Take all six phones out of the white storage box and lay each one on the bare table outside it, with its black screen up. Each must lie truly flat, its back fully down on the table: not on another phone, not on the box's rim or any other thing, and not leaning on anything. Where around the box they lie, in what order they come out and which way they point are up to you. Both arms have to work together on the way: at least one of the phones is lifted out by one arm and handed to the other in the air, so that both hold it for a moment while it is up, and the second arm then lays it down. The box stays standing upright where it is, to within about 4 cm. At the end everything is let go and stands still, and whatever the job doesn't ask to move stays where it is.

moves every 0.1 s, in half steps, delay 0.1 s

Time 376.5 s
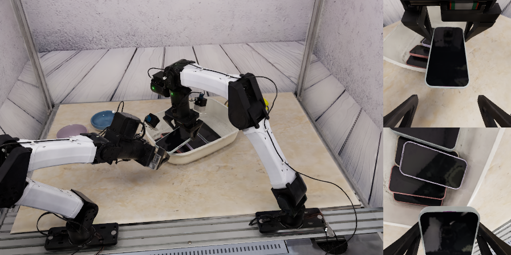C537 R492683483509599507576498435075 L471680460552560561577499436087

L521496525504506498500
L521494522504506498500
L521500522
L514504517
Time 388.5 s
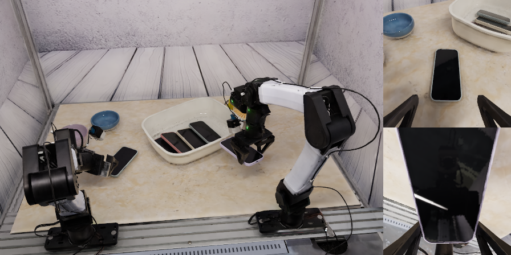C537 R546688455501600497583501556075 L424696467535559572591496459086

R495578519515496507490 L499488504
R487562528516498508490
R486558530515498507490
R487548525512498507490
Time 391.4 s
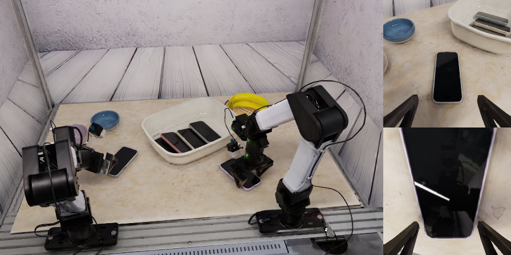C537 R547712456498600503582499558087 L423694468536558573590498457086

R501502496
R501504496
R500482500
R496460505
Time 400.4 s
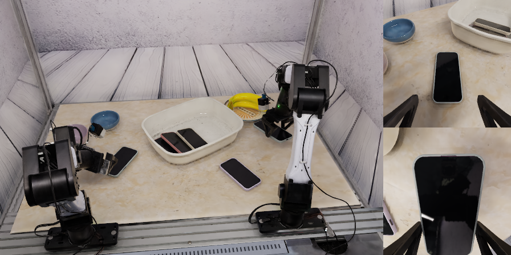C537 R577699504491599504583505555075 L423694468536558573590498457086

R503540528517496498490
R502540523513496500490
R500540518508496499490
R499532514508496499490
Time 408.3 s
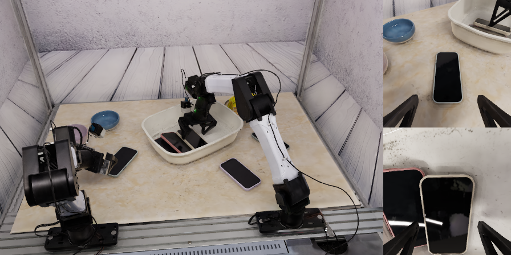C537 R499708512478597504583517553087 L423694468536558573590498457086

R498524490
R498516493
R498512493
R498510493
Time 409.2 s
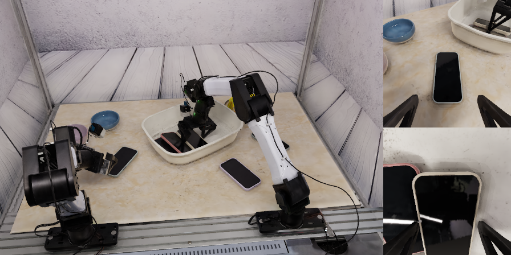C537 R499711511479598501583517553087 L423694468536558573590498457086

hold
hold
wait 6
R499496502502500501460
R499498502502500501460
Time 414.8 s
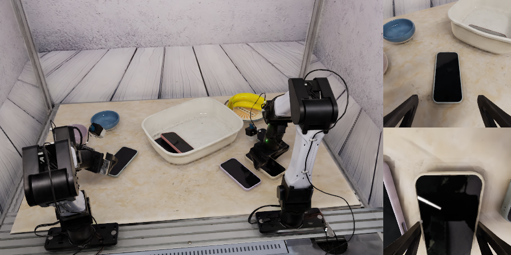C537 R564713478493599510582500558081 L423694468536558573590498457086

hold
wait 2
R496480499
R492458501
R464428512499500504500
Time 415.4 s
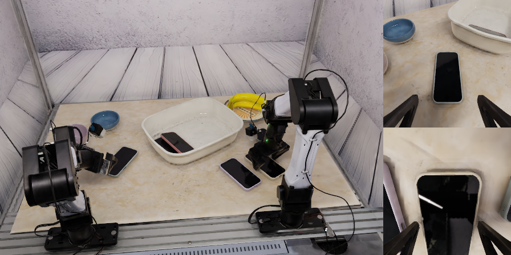C537 R564712478493599510582500558086 L423694468536558573590498457086

R440404526501500508500
R415392528500500513500
R405392520494502516500
R399398513489504517500
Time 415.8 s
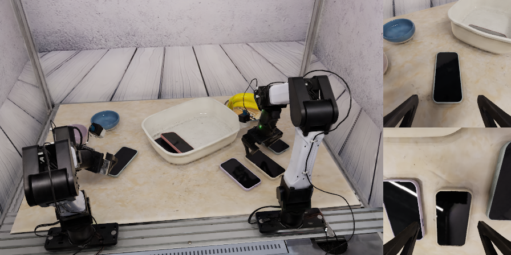C537 R555699484490599512580500560086 L423694468536558573590498457086

R395406512486504517500
R382430511483504517500
R373448512480504518500
R361468518482504516500
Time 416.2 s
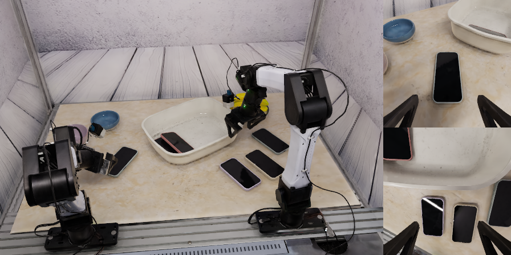C537 R540685489483598512578506562086 L423694468536558573590498457086

R353482527483504517500
R351496530486504517500
R348506533486506517500
R358520533488506518500
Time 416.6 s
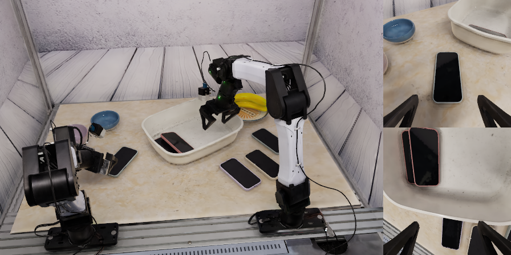C537 R515682496475597505576516563086 L423694468536558573590498457086

R365532531489504517500
R389544525490504518500
R402548525493504518500
R421544520496504515500
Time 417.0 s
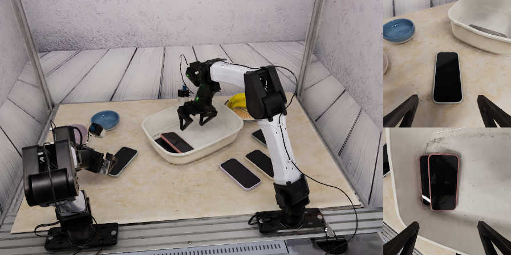C537 R496689501469595500575524562086 L423694468536558573590498457086

R430536522499502514500
R442528517500502513500
R453524513501500511500
R464522509501500508500
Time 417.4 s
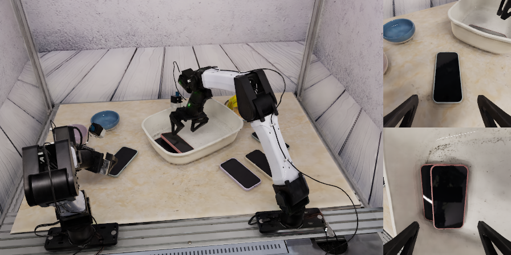C537 R489696503465594499574528561086 L423694468536558573590498457086

R471520507502500507500
R476514504501500506500
R479510501
R483510496
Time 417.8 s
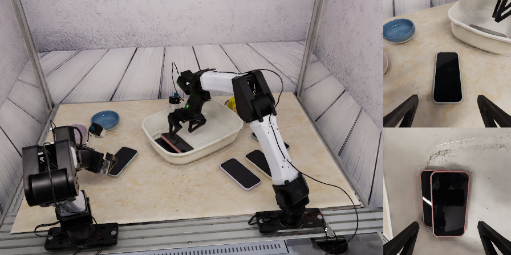C537 R487698504464593500574529561086 L423694468536558573590498457086

R484512494
R484512494
R484512494
R487510494
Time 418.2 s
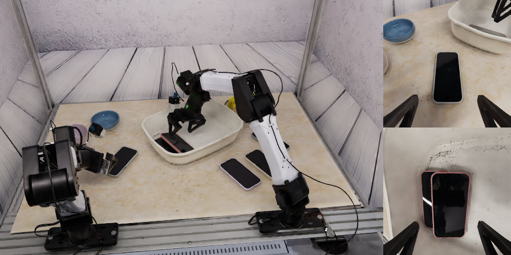C537 R486698504463593500574529561086 L423694468536558573590498457086

R491504498
R496498502
R499496504
R500496503
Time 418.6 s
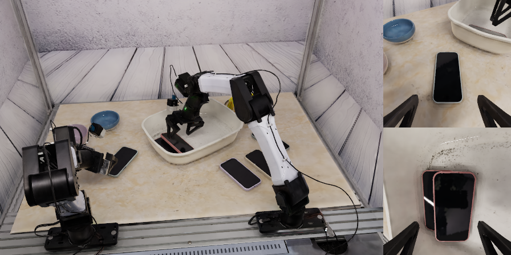C537 R485700504463593499573531561086 L423694468536558573590498457086

R500496503
R500496503
R500496503
R500496503
R500496503
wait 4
R504518495497500497500
R505532494494500495500
R506542492492500494500
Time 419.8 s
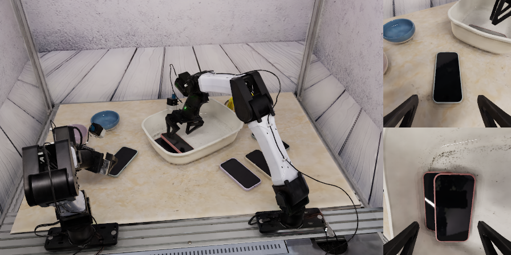C537 R484699504462593499573531561086 L423694468536558573590498457086

R506546492491500492500
R506536492494500495500
R505526494495500496500
R505522494
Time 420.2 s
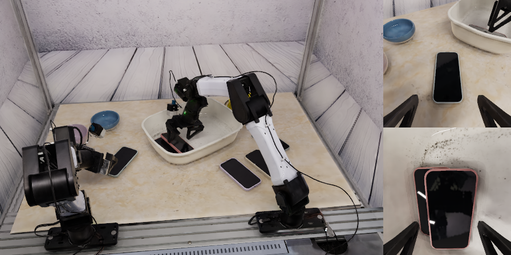C537 R485705503465593496574531560086 L423694468536558573590498457086

R505524494495500496500
R505530491494500495500
R505534488492500494500
R505528488494500495500
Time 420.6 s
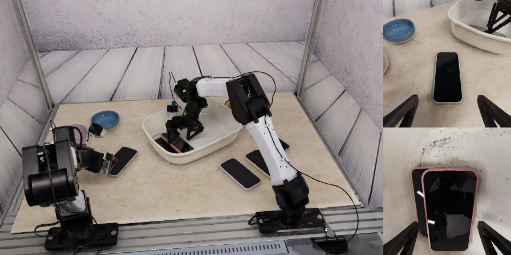C537 R485707503465594495574531559086 L423694468536558573590498457086

R503518490
R502510491
R502510491
R502510491
R502510491
R502510491
R502510491
R502508494
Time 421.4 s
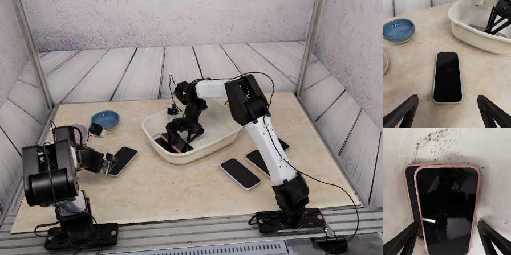C537 R485709503466594493575531559086 L423694468536558573590498457086

R500504497
hold
hold
R502502501500500500460
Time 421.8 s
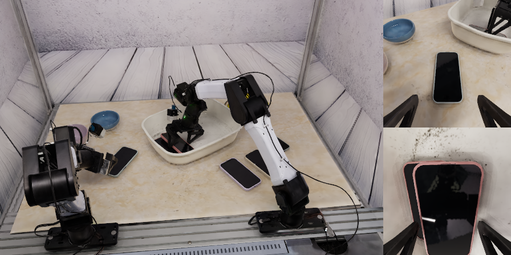C537 R485710502467594493575531559086 L423694468536558573590498457086

R502502501500500500460
R502500501500500500460
R502500501500500500460
R502500501500500500460
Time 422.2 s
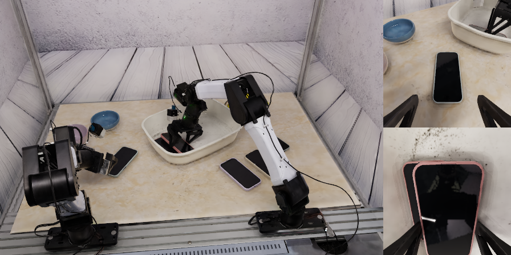C537 R485710502467594493575531559075 L423694468536558573590498457086

R502480501
R502458501
R502418501504500495490
R499378504508502494490
R503348497512502492490
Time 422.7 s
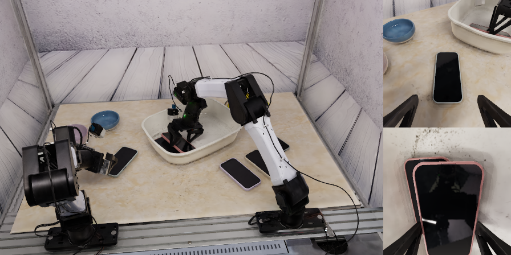C537 R486706501469595492576530558075 L423694468536558573590498457086

R511336480512502489490
R546360434511504486490
R574376401514506483490
R594404373516506484490
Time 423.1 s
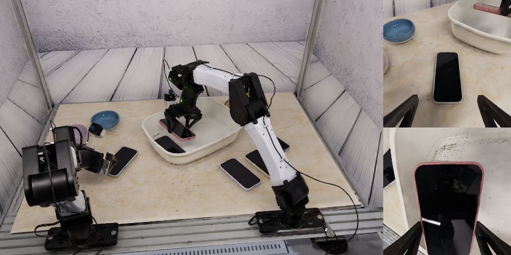C537 R487690498476597496577522559075 L423694468536558573590498457086

R591418378520506491490
R586440387525506495490
R582456394527506496490
R578464399527508496490
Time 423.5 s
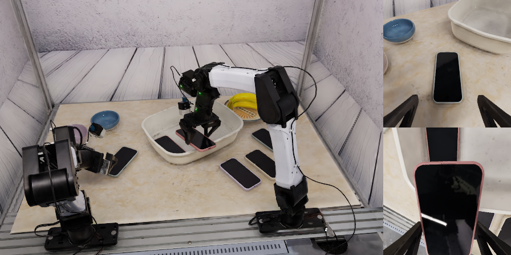C537 R504683473487599498579512560075 L423694468536558573590498457086

R577466397527508496490
R569492410525508498490
R566522417524508496490
R545554452518510500490
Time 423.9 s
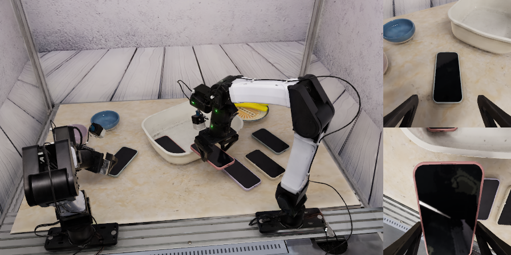C537 R517683453492600505579503561075 L423694468536558573590498457086

R522572482516510503490
R498568512516510508490
R484560523517506514490
R476548526517504514490
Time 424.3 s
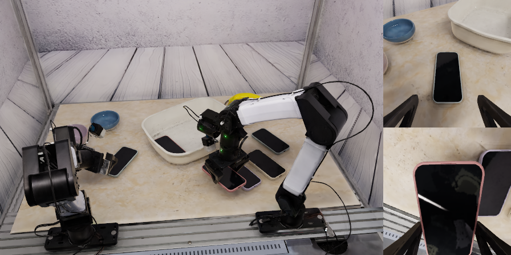C537 R525696445498600505581498559075 L423694468536558573590498457086

R477544525515502513490
R480536525514502511490
R481530523512502510490
R482522522511502509490
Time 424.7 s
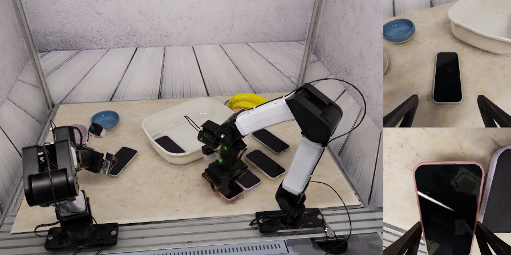C537 R524707446496600508581499558075 L423694468536558573590498457086

R483518520511502509490
R485512519511502509490
R488510518509502508490
R489502517509502505490
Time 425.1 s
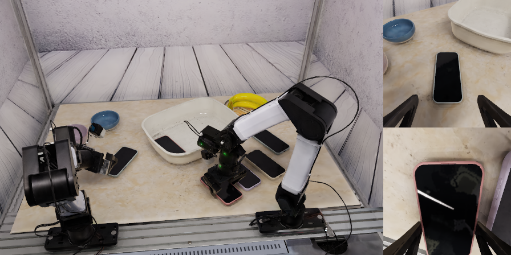C537 R523712446495599509581499558075 L423694468536558573590498457086

R490496515509502505490
R490492515509502505490
R490492515509502505490
R490492515509502505490
R490492515509500505490
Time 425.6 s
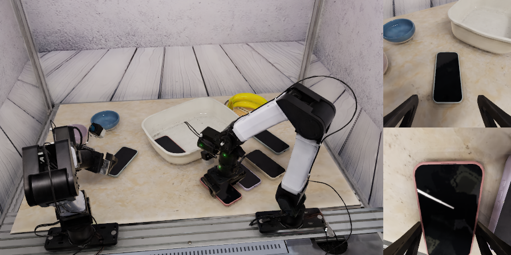C537 R523713446494599509582499558075 L423694468536558573590498457086

R494492513507500504490
R498494506
R500494503
R502494501
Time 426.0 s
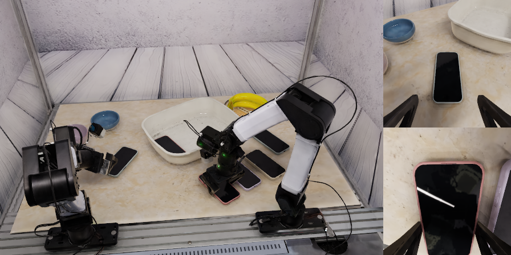C537 R522713448493599512582499557075 L423694468536558573590498457086

R500494500
R500496500
R500496500
hold
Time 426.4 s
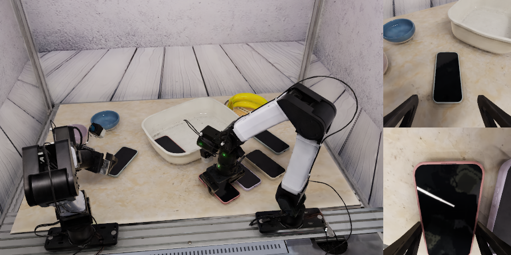C537 R522712448492599513582499557075 L423694468536558573590498457086

hold
hold
hold
R501500498498500499514
R501500498500500500513
